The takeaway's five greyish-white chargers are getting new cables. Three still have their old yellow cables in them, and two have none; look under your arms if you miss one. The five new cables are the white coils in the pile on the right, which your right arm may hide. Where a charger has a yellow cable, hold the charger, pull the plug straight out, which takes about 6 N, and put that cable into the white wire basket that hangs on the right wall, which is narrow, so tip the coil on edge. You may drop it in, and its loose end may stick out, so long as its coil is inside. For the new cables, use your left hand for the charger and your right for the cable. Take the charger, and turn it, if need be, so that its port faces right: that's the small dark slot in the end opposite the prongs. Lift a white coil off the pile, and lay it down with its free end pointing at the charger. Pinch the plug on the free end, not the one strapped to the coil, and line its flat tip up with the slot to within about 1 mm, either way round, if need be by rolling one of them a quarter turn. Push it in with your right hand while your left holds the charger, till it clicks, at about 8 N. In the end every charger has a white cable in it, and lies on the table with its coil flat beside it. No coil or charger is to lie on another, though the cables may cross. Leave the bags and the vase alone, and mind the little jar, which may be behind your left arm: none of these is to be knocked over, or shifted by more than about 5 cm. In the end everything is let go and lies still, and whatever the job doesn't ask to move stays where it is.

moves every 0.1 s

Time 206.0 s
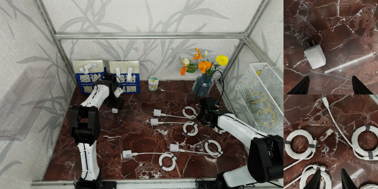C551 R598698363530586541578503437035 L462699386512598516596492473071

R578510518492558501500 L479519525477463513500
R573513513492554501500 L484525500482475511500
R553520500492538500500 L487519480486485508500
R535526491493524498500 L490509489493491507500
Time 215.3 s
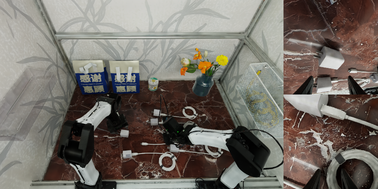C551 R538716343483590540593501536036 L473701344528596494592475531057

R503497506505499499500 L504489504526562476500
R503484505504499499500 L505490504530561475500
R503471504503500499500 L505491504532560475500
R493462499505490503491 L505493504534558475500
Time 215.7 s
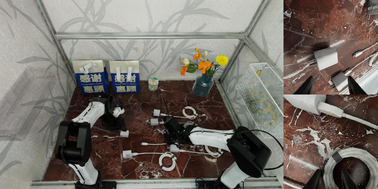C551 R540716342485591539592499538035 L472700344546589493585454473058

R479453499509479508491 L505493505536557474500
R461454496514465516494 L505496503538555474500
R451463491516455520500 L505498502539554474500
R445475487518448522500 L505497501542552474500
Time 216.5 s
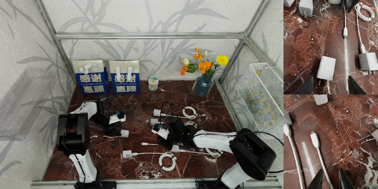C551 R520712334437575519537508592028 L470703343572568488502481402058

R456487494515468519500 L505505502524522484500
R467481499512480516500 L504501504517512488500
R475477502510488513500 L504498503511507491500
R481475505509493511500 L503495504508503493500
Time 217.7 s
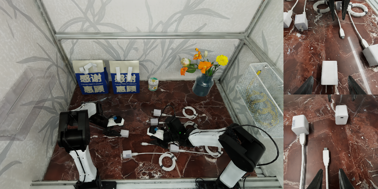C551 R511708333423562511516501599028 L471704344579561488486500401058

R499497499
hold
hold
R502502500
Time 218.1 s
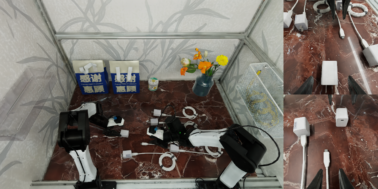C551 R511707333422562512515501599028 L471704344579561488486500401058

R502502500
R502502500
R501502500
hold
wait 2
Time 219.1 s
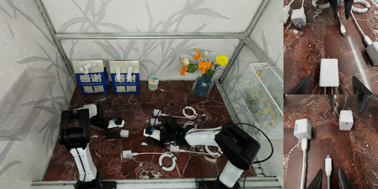C551 R506710332422562508510501599028 L471709344579560488486499401071

R491526495500495500500 L501518503
R494519498500496501500 L501510502
R495510499501497502500 L501506501
R496507499501497502500 L502505499
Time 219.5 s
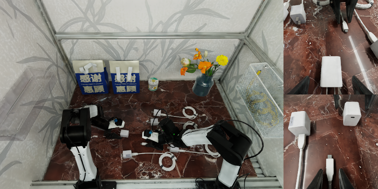C551 R505714332422563506509500600028 L471711345579561489486501401071

R497506498500497502500 L502505499
R498507497 L502505498
R499507496 L501505498
R499507496 L500504499
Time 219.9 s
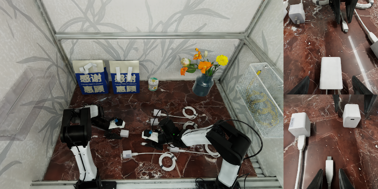C551 R504714332422562506508500600028 L472712345579561488486500401071

R500507497 L500502499
R500504498
R500502499
hold
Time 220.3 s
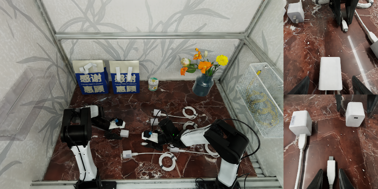C551 R504715331421561504506501600028 L472713345578561488485499401071

hold
hold
R501502500
R501501500500501499472 L500500500501500500460
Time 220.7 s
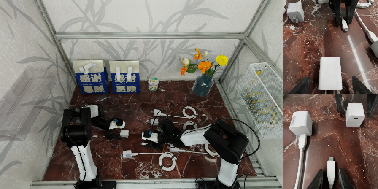C551 R504715331421561504506501600020 L472713345578561488485499401062

R501501500500501499472 L500500501501500500460
R501501500500501499488 L500500500501500500460
R501501500500501499488 L500499500500500500466
R501501500500501499488 L500499500500500500467
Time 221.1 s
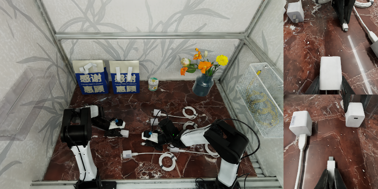C551 R504715331421561504506501600012 L472713345578561488485499401034

L500499500500500500467
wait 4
L510493487500497500490
L521486474500494500490
L531490461501492500490
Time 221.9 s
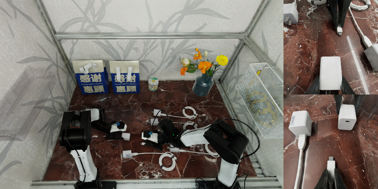C551 R504715331421561505506500600012 L475712337578562488487497401034

L536495464502490499490
L525502485504490498490
L514506504504492497490
L505503518505494497490
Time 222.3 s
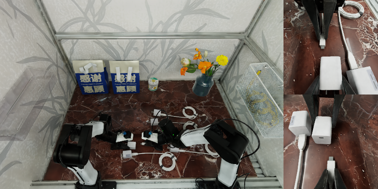C551 R504715331421561505506500600012 L483713327578562492493496400034

L502502515504496498490
L501502510503498499490
L501502506
L500502505
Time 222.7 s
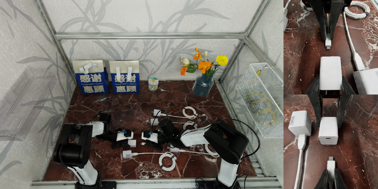C551 R504716331421562505506500600012 L483713329578562495495499400034

L500502504
L500502503
L500501502
L500501502
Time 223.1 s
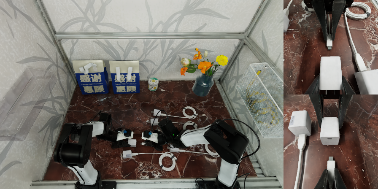C551 R504716331421562505506500600012 L484713330579561496495499400034

L499501501
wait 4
R501494499
R500488499501500498490
R499483499
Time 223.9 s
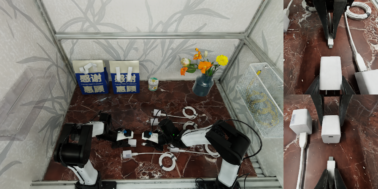C551 R505715330423564505507501600012 L484713330579561496495499400034

R496478500504500499490
R490478503505499501490
R486481505505499503490
R483483508505499504490
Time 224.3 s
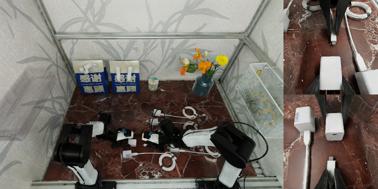C551 R506714329427568505508501600012 L484713330579561496495499400034

R481483509505499505490
R480483509505499506490
R481484508505499506490
R482486508504499506490
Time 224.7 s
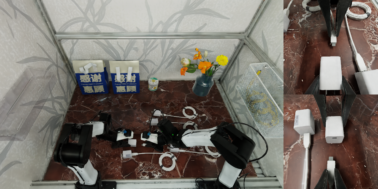C551 R505713329427568506508500600012 L484713330579561496495499400034

R482487508504499506490
R481487509504499506490
R481488509504499506490
R482488508504499506490
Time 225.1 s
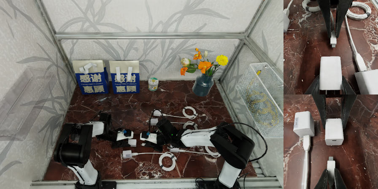C551 R504713329427568506508500600012 L484713330579561496495499400034

R483489508504498505490
R482488508504498506490
R482488508504498506490
R484489507504498506490
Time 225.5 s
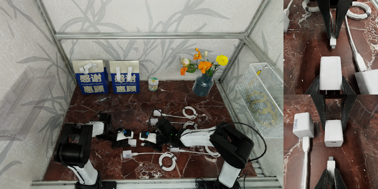C551 R503713329427568506508500600012 L484713330579561496495499400034

R485489507504499505490
R485489507504499506490
R485489507504499506490
R487490507503499505490
R490491505503499504490
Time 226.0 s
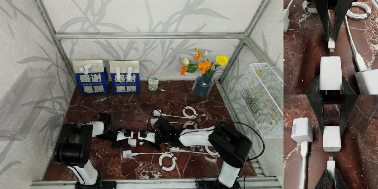C551 R501711331425566508508498600012 L484713330579561496495499400034

R494494503502499503490
R497498500
hold
R500501498
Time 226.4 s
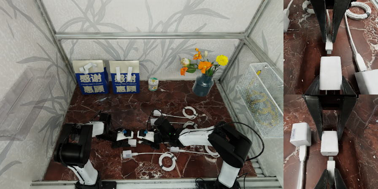C551 R499710332424564509508496600012 L484713330579561496495499400034

R501501498
R501501498
R501501498
hold
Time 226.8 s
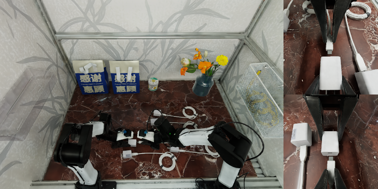C551 R499710331424564508508496600012 L484713330579561496495499400034

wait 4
R501501499
R500501498
R500500499
R499500499
R499501499
R498500499
R498501500
R498501501
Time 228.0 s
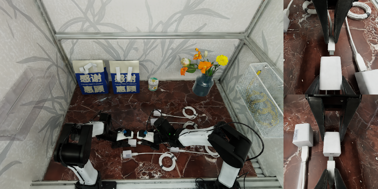C551 R499710331423564507507496600012 L484713330579561496495499400034

R498500501
R498500502
R497499502
R497499502
R497499502
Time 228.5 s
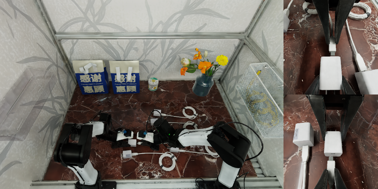C551 R499711330424564507506497600012 L484713330579561496495499400034

R497498503
R496498504
R497498503
R498499502
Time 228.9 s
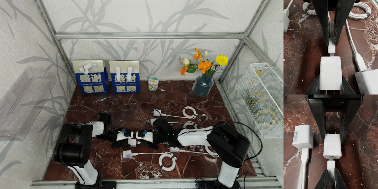C551 R497710330423564507506497600012 L484713330579561496495499400034

hold
R499500502
R499500502
R498500503
R498501502
R498500502
R498500502
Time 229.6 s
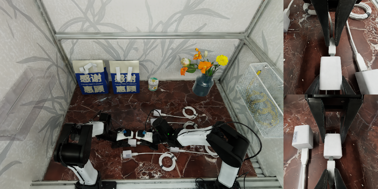C551 R497710330424564507507497600012 L484713330579561496495499400034

R498499502
R498499502
R499499502
R499498502
R499499501
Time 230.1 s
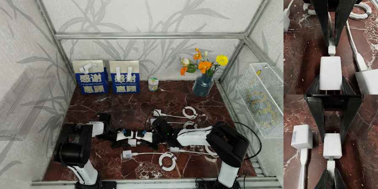C551 R497711331424565507507497600012 L484713330579561496495500400034

R499498501
R499498501
R499498501
R499498501
R499498501
R499498501
R504498501
R510498501
R518498500
R526498499
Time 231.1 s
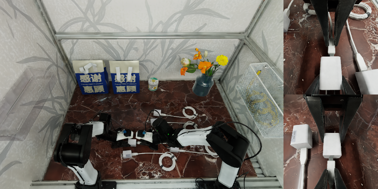C551 R498711331424565508508497600012 L484713330579561496495500400034

R524498497
R517497496
R510498494
R509500494
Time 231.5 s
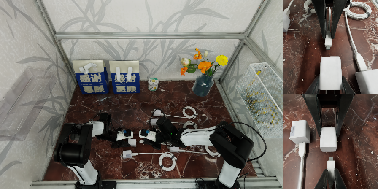C551 R501710332424564509509496600012 L484713330579561496495500400034

R509500494
R509500494
R508500494
R505500496
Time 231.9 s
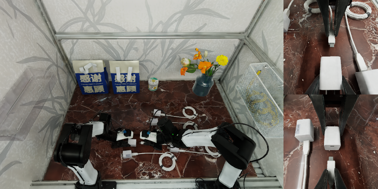C551 R503710330423564508507496600012 L484713330579561496495500400034

R504501498
R502502499
R502503499
R502502500
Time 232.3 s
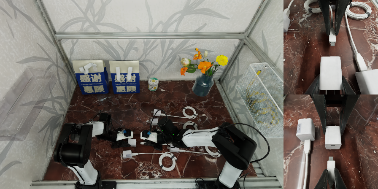C551 R503710330423564507506496600012 L484713330579561496495500400034

R501502500
hold
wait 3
R500500501499500500490
hold
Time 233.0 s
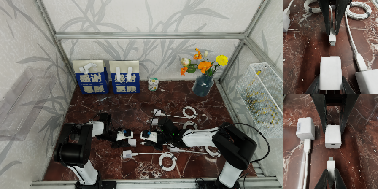C551 R503710330424564507507497600012 L484713330579561496495500400034

R499499501499499501490
R496499501
R494499502
R492499502
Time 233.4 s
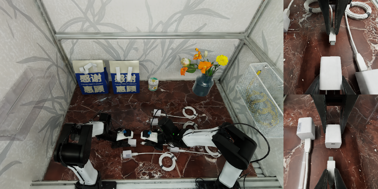C551 R504710330423564506506498600012 L484713330579561496495500400034

R490499502
R490499503500500500490
R490501504
R490503503
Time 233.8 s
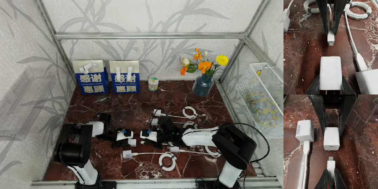C551 R503709331423563507506497600012 L484713330579561496495500400034

R490504502
R491504501
R491503501
R491503502
